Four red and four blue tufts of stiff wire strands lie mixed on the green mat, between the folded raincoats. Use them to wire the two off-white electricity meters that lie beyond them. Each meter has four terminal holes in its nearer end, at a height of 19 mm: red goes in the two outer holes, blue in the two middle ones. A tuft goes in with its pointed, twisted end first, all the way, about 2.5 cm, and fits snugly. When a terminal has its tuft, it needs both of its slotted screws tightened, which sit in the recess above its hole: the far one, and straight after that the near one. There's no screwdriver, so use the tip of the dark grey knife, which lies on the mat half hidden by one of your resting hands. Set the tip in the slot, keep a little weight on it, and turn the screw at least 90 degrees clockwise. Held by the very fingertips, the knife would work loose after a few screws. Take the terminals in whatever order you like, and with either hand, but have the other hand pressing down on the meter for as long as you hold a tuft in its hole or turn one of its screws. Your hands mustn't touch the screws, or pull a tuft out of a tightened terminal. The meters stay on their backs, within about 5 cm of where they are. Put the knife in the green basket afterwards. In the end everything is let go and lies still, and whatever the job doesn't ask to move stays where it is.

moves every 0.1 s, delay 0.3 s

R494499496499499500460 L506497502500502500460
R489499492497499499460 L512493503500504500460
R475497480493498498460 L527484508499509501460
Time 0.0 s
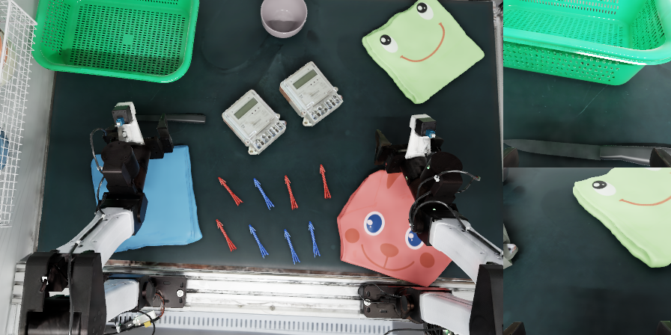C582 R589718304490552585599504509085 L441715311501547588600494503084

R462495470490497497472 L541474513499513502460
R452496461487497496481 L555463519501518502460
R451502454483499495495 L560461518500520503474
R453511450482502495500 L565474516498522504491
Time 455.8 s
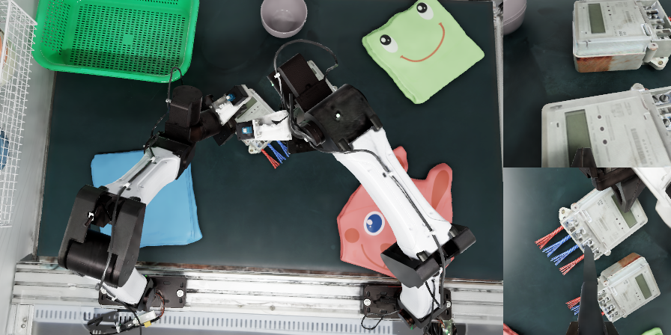C582 R522685298485597519499481598018 L499719317570556544553501415000

R503505501490548510490 L497509495496499502500
R503505501490549510490 L497509495496499502500
R504505500490549509490 L497509495496499502500
R504505500490549509490 L497509495496499502500
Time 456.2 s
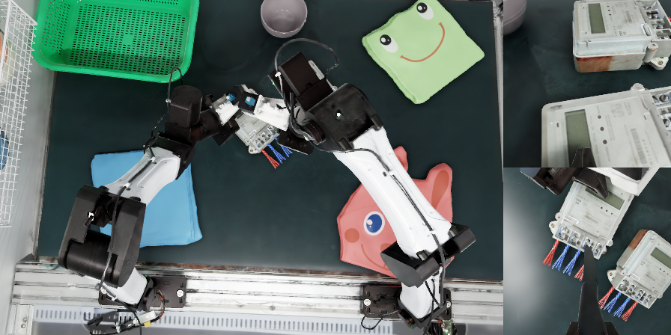C582 R522685299485597518544490589018 L499719317570556544553501415000

R504505499490547509490 L497509495496499502500
R504505499490546509490 L497509495496499502500
R504505499492537507490 L497509495496499502500
R503505498493528505490 L497509495496499502500
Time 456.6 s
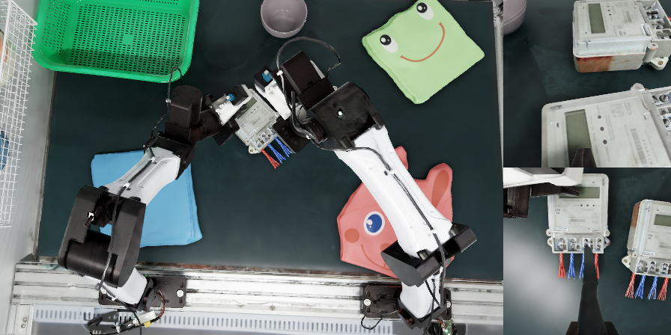C582 R523685299485597518583503555018 L499719317570556544553501415000

R502505498495518503490 L497509495496499502500
R502505498496510502490 L497509495496499502500
R502505498497505501490 L497509495496499502500
R502505498498502500490 L497509495496499502500
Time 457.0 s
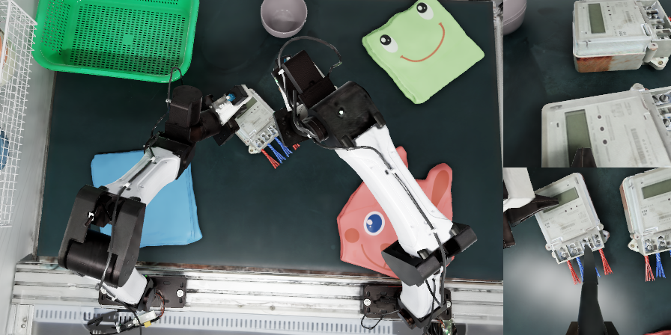C582 R524685299485597517594509532018 L499719317570556544553501415000

R502505498 L497509495496499502500
R501505498 L497509495496500502500
R501505498 L497509495496500502500
R501505498 L498509495496500502500
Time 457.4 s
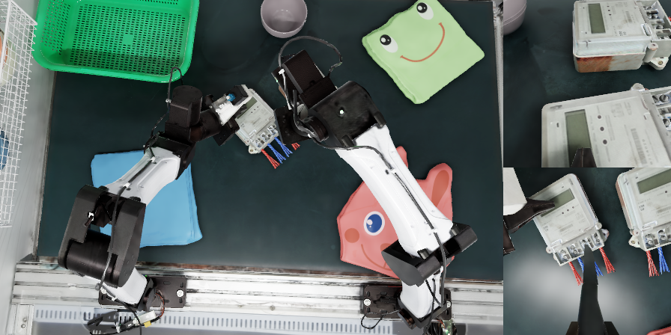C582 R524685299484597517596510528018 L499719317570556544553501415000

R501505498 L498509495496500502500
R501505498 L498509495496499502500
R501505498 L498509495496499502500
R501505498 L498509495496500502500
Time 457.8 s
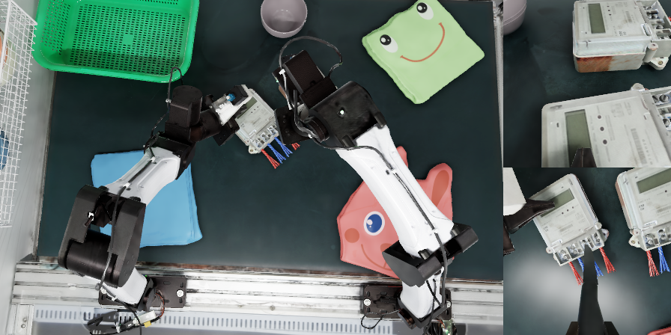C582 R524685299484597517596511527018 L499719317570556544553501415000

R501505498 L497509495496499502500
R503487494502500502490 L497509495496499502500
R506469491506500505490 L498509495496500502500
R506469491505500504490 L497509495496500502500
R504470493505499504490 L498509495496500502500
R503472496506499504490 L498509495496500502500
R502474499506500504490 L498509495496499502500
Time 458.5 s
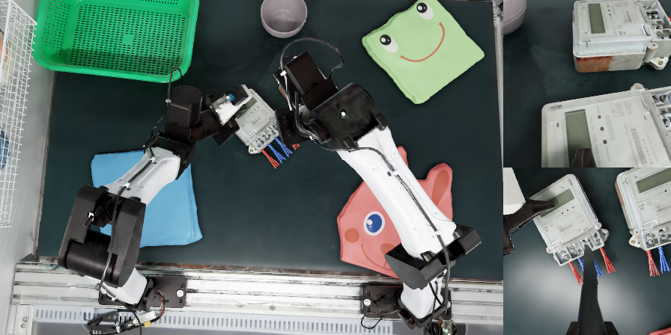C582 R525684298484597517596511527018 L499719317570556544553501415000

R501473499509485501490 L498509495496499502500
R501473498512471497490 L498509495496500502500
R500476498516449492490 L497509495496499502500
R499479497519434488490 L497509495496499502500
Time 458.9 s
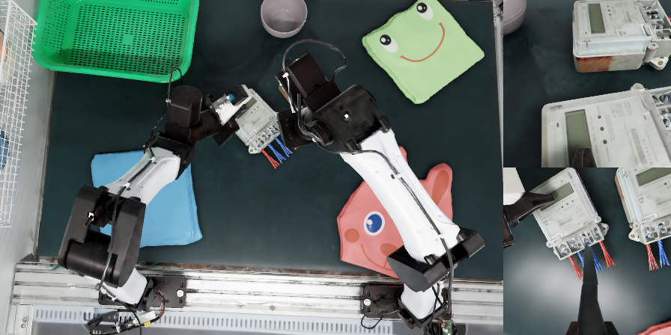C582 R525684297484597517595511529018 L499719317570556544553501415000

R498483497520423485490 L498509495496500502500
R498487496520417483490 L497509495496500502500
R498490497518424484490 L498509495496500502500
R497492496516432486490 L498509495496500502500
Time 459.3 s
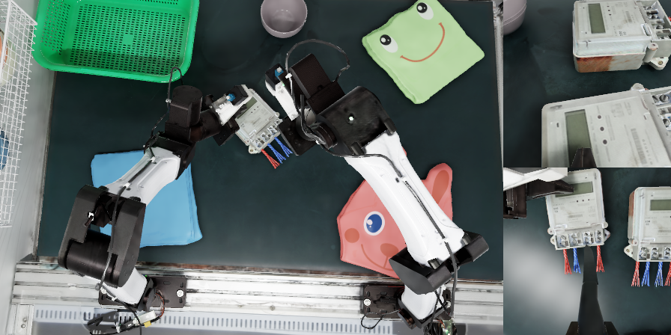C582 R525681297483597519561495579018 L499719317570556544553501415000

R496495498511452490490 L498509495496499502500
R495498499507470494490 L498509495496499502500
R494499501504483497490 L498509495496500502500
R493501502503490498490 L497509495496499502500
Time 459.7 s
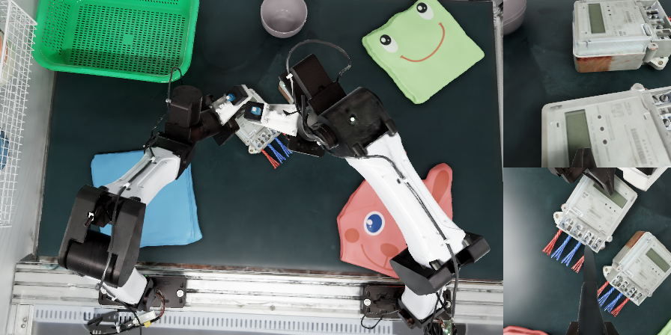C582 R525682297484597519510483598018 L499719317570556544553501415000

R493503503502493499490 L497509495496499502500
R493504503501495499490 L498509495496500502500
R493503503501496499490 L497509495496500502500
R493502503502496500490 L497509495496499502500
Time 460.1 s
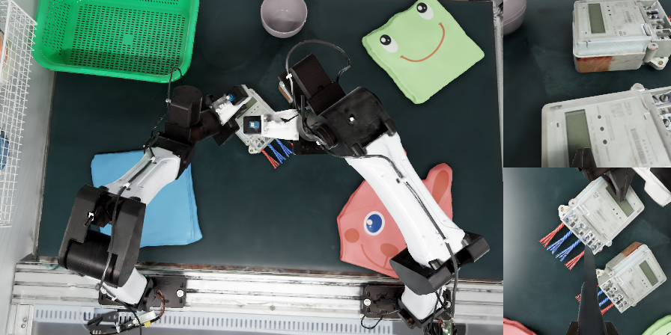C582 R525682297484597519499481598018 L499719317570556544553501415000

R494500502502496500490 L498509495496500502500
R494499501502496500490 L498509495496500502500
R495499500501497500490 L498509495496500502500
R495499500501497500490 L498509495496500502500
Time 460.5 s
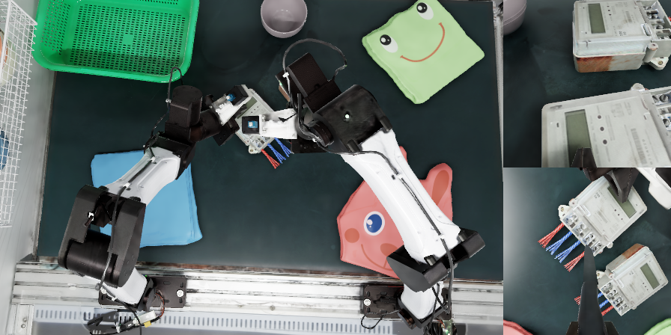C582 R524683298484597519498481598018 L499719317570556544553501415000

R495499500501497500490 L498509495496499502500
R495499500501497500490 L498509495496499502500
R497499500 L498509495496500502500
L497509495496499502500
L497509495496499502500
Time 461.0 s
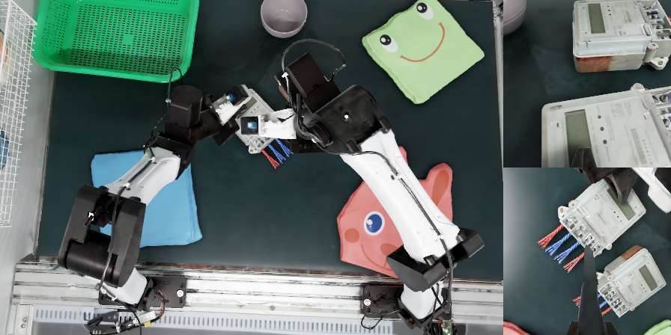C582 R523683298484597519496480598018 L499719317570556544553501415000

L498509495496500502500
L497509495496500502500
L497509495496500502500
L498509495496500502500
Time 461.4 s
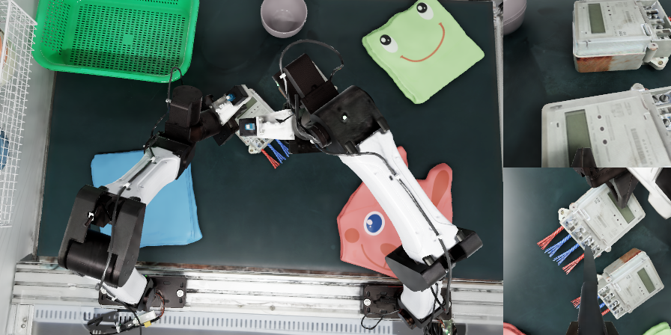C582 R523683298483597519495480598018 L499719317570556544553501415000

R499504501500499499490 L498509495496500502500
R499507502500497498490 L498509495496499502500
R499507502500497498490 L498509495496500502500
R499504502 L498509495496500502500
L498509495496499502500
L498509495496500502500
L498509495496499502500
L497509495496499502500
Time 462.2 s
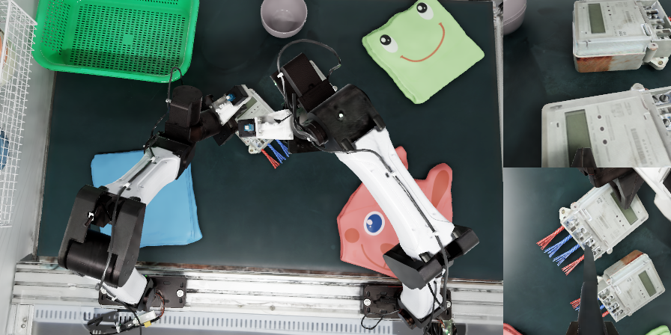C582 R522685298484597518492480598018 L499719317570556544553501415000

L498509495496499502500
L497509495496499502500
L497509495496499502500
L497509495496499502500
L497509495496499502500
L497509495496499502500
L497509495496499502500
R500501500 L497509495496499502500
R500502500 L497509495496499502500
R500503501498507501490 L497509495496499502500
R501503501496514502490 L497509495496499502500
R502504501493532506490 L497509495496499502500
R503504500490548509490 L497509495496499502500
R504504500488561512490 L497509495496499502500
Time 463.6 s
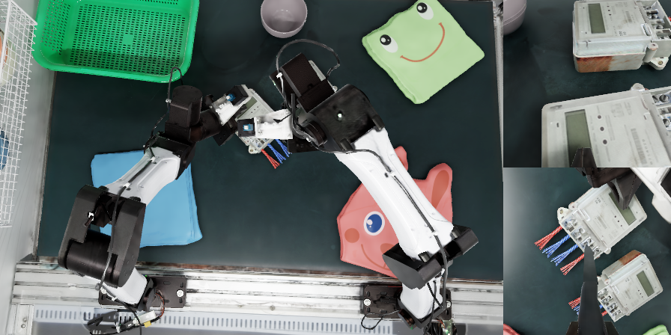C582 R522685299485597519495480598018 L499719317570556544553501415000

R504504500486568514490 L497509495496499502500
R505505500485572515490 L497509495496500502500
R505505500485574515490 L497509495496500502500
R504505499485575516490 L498509495496500502500
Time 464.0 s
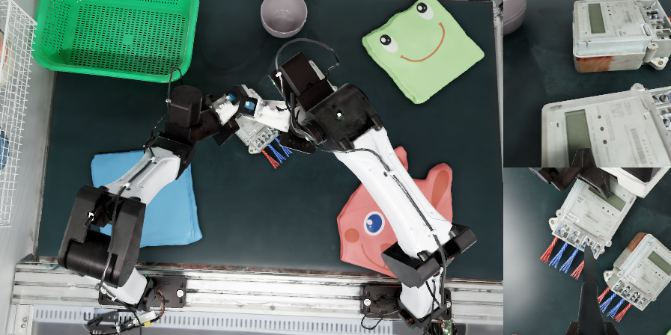C582 R523685299485597519542489590018 L499719317570556544553501415000

R504505498484576516490 L498509495496500502500
R504505498485576516490 L498509495496499502500
R504505497485576516490 L498509495496499502500
R503506497485576516490 L498509495496500502500
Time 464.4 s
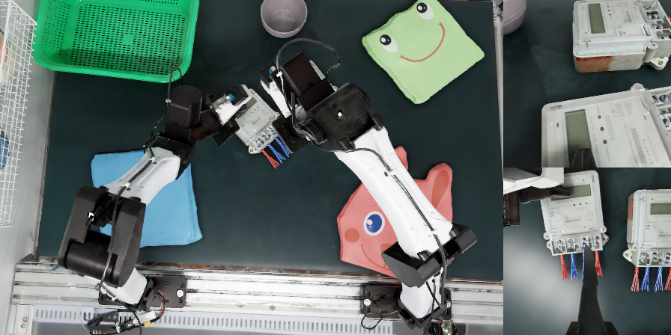C582 R524685299486597518590505543018 L499719317570556544553501415000

R503506496485576516490 L497509495496499502500
R502506496485575516490 L497509495496499502500
R501506496485575516490 L498509495496500502500
R501506496486573515490 L497509495496500502500
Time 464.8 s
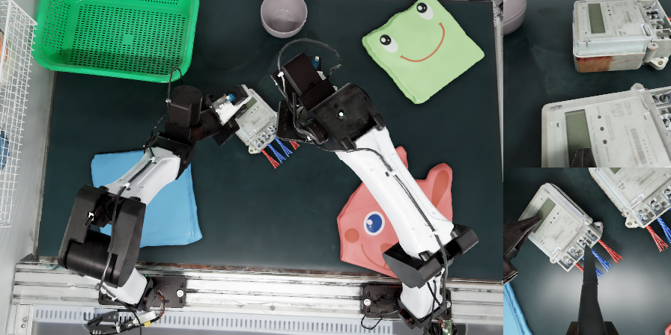C582 R525685298486598517592520465018 L499719317570556544553501415000

R500505496486572514490 L497509495496499502500
R501505497488558512490 L498509495496500502500
R501505498490546509490 L498509495496500502500
R502505498493529506490 L498509495496500502500
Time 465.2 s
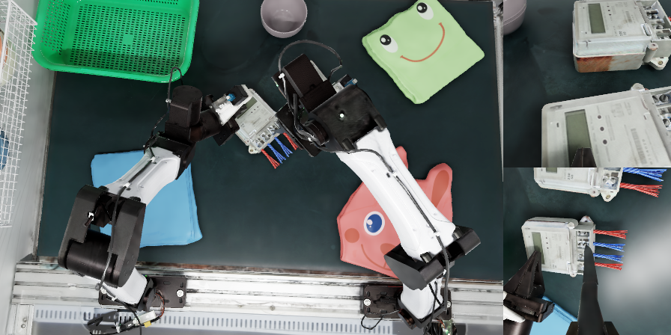C582 R525685297484597517553522418018 L499719317570556544553501415000

R502505498495518504490 L498509495496500502500
R502505498497510502490 L498509495496499502500
R502505498497506501490 L498509495496499502500
R502505499498505501490 L498509495496499502500
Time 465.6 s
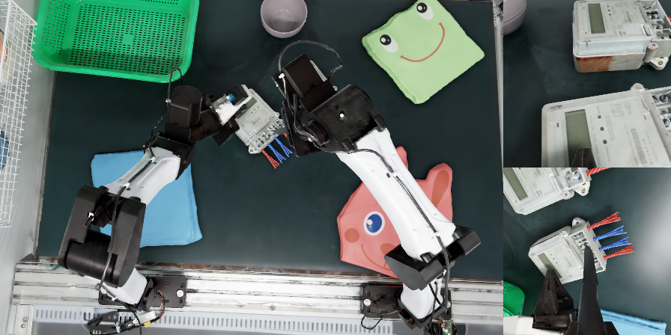C582 R524685297484597517520520404018 L499719317570556544553501415000

R502505499498504501490 L497509495496499502500
R502505498498502500490 L497509495496499502500
R501504498 L497509495496499502500
R501504498 L497509495496499502500
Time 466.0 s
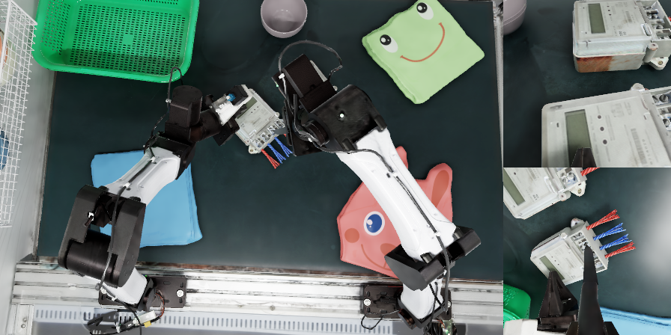C582 R524685297483597517516520403018 L499719317570556544553501415000

R501504499 L497509495496499502500
R501504499 L497509495496499502500
R501504499 L497509495496499502500
R500504499 L497509495496499502500
R500504500 L497509495496499502500
R500503500 L497509495496499502500
R500503500 L497509495496499502500
R500503500 L497509495496500502500
R500503500 L497509495496500502500
R500503500 L498509495496500502500
R500503500 L498509495496499502500
R500503500 L498509495496499502500
R500503500 L498509495496500502500
R503486495503500502490 L497509495496499502500
R506468491506500505490 L497509495496499502500
R506469491506500505490 L498509495496500502500
R505470492505500504490 L497509495496500502500
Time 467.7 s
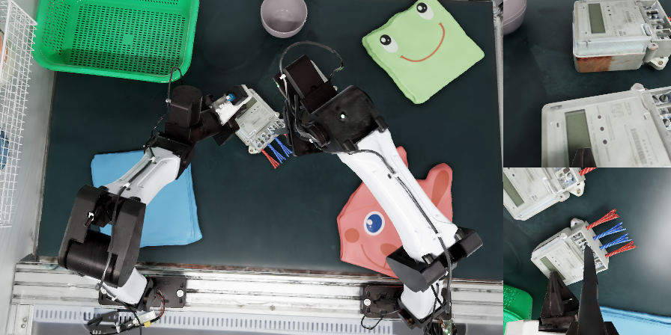C582 R525685297483597517515520403018 L499719317570556544553501415000

R505470492505500504490 L497509495496499502500
R505470492505500504490 L498509495496499502500
R504470493506493502490 L498509495496500502500
R504470493508486501490 L497509495496500502500
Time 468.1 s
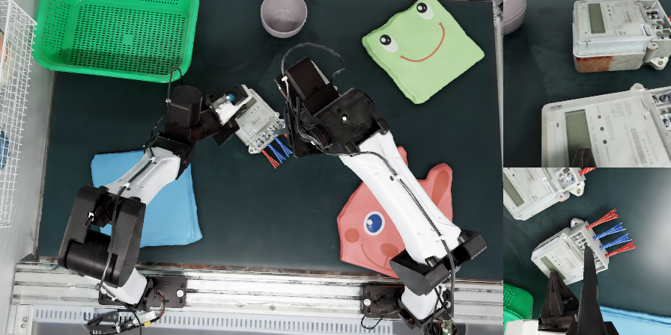C582 R525685296483597518515520403018 L499719317570556544553501415000

R503470494512467497490 L497509495496499502500
R502470498516451494490 L498509495496500502500
R500471499520435490490 L498509495496500502500
R499472500522425488490 L498509495496500502500
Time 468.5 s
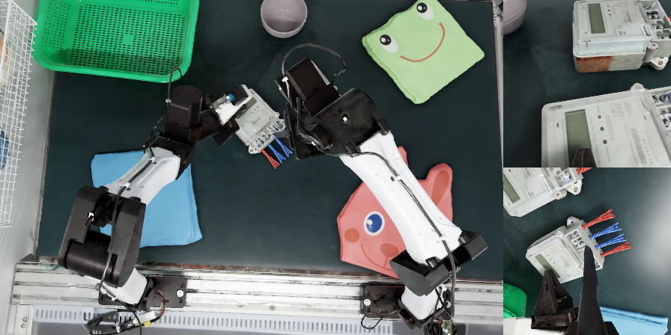C582 R525685295482597515526520405018 L499719317570556544553501415000

R497472502524418487490 L498509495496500502500
R496472504525415486490 L498509495496499502500
R493472504526413486490 L498509495496499502500
R491475504526411486490 L498509495496500502500
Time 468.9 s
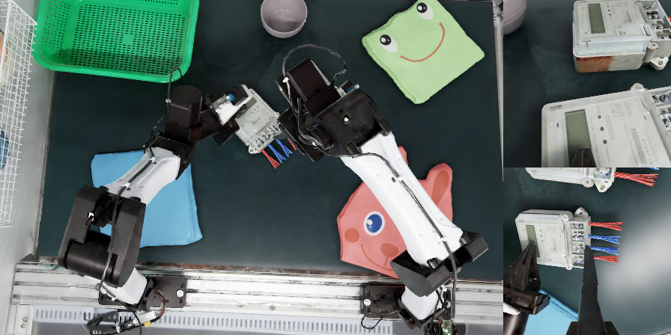C582 R525685294482597514579522443018 L499719317570556544553501415000

R489479502525410485490 L497509495496499502500
R488481502525410484490 L497509495496499502500
R487483501525410484490 L498509495496500502500
R487485501525410484490 L497509495496500502500
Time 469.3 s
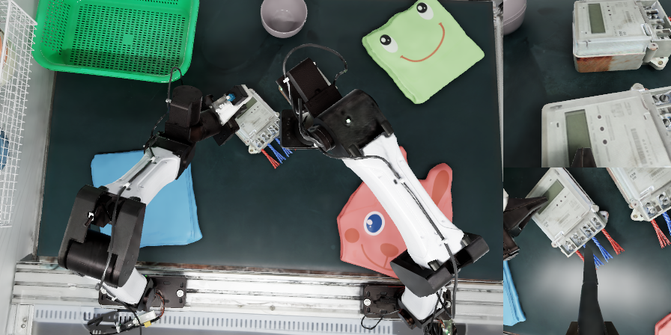C582 R524683294482597515593512535018 L499719317570556544553501415000

R488486501524414485490 L498509495496500502500
R489486502523419486490 L498509495496499502500
R490486503520436490490 L498509495496499502500
R491485504517452493490 L498509495496499502500
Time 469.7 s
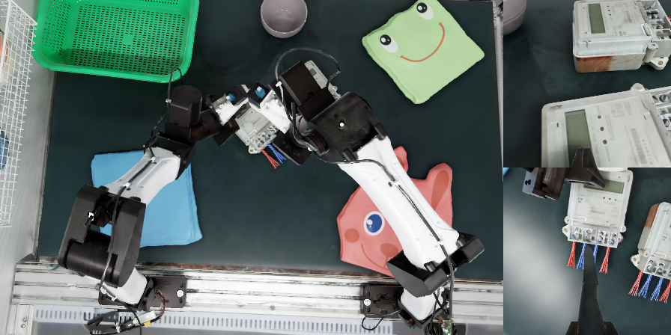C582 R521683293483597515535492593018 L499719317570556544553501415000

R492487506513470497490 L497509495496499502500
R492490508509482499490 L497509495496499502500
R491493510507490500490 L497509495496499502500
R491494510506495501490 L497509495496499502500
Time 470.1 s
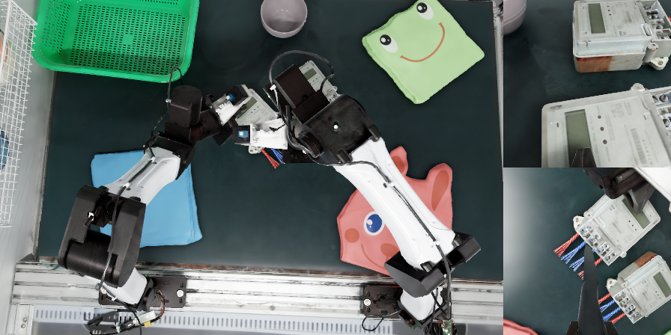C582 R520684293483597515490483598018 L499719317570556544553501415000

R493491508506497501490 L497509495496499502500
R494491507505498501490 L497509495496499502500
R494492507505498501490 L497509495496499502500
R494492506505498501490 L497509495496499502500
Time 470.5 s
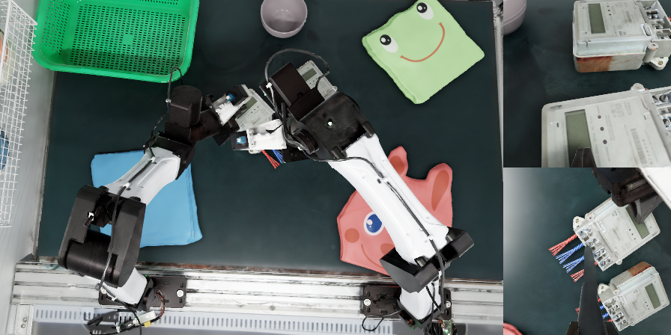C582 R519685294484598515485483597018 L499719317570556544553501415000

R495492505505499501490 L497509495496499502500
R495492505505499501490 L497509495496499502500
R495492505505499501490 L497509495496499502500
R495492505505499501490 L497509495496499502500
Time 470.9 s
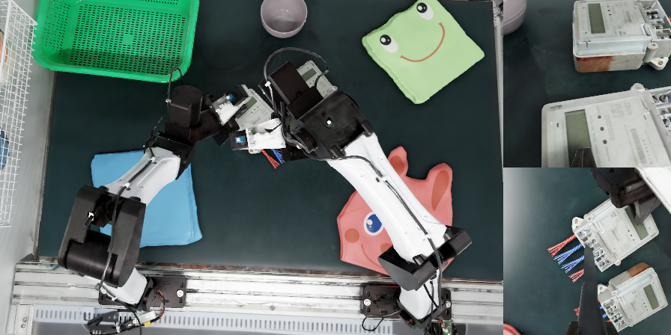C582 R518685294484598515484482597018 L499719317570556544553501415000

R495492505505499502490 L497509495496500502500
R496492505505499502490 L497509495496500502500
R497492506504500502490 L498509495496500502500
R497493505504500502490 L498509495496500502500
R497493505503500503490 L498509495496499502500
R498494505503500502490 L498509495496499502500
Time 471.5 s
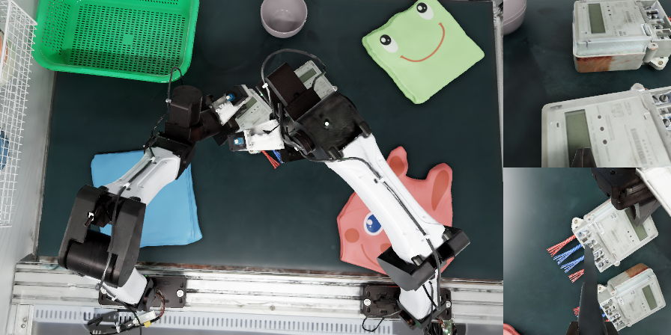C582 R518685294484597516483482597018 L499719317570556544553501415000

R500494504503501502490 L498509495496500502500
R501495501 L497509495496499502500
R501495501 L497509495496499502500
R501496501 L498509495496500502500
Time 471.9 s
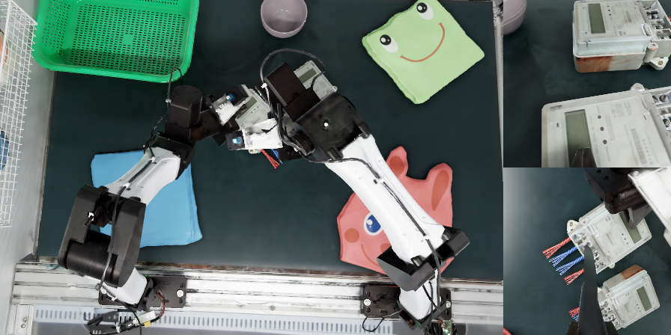C582 R517685295483597518483479596018 L499719317570556544553501415000

R500496500 L497509495496499502500
R500496500 L497509495496500502500
R500496500 L498509495496500502500
R500496500 L498509495496500502500
R500497500 L498509495496500502500
R501499498 L498509495496499502500
